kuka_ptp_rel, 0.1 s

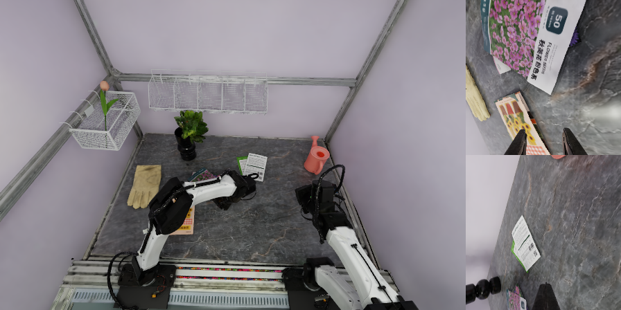R joints 5 50 32 -20 0 70, 294 -280 157, 80 6 -60, -54 -39 -75, 0. L joints -53 120 93 -74 -35 -26, 292 81 73, 34 49 -80, -39 -71 -59, 30. Camera -127 2 867, 65 0 -76, 2 -100 2

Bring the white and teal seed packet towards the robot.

L: PTP_REL {A1 -0.23, A2 2.41, A3 1.67, A4 0.64, A5 -1.96, A6 1.73}
